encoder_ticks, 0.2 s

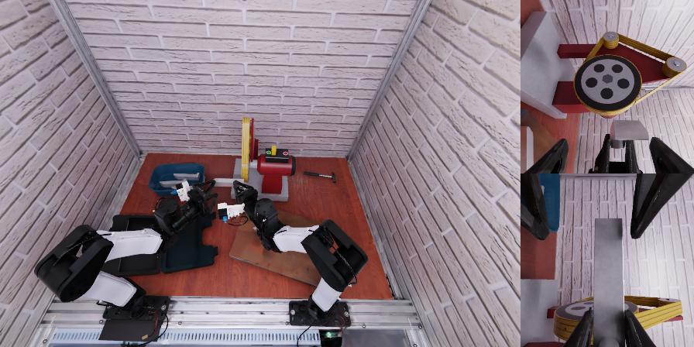R joints 42 95 39 59 6 -90, 365 -5 223, 81 58 3, -2 -2 100, 27. L joints -29 84 27 56 7 -89, 355 82 208, 81 -59 -1, 1 -1 100, 75. Camera -132 -80 887, 65 -1 -76, 2 -100 3
2523,3125,2490,2715,2118,1024,27,1720,3005,2358,2688,2130,1039,75

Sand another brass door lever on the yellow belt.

2522,3124,2488,2697,2124,1023,0,1722,3001,2360,2693,2141,1032,75
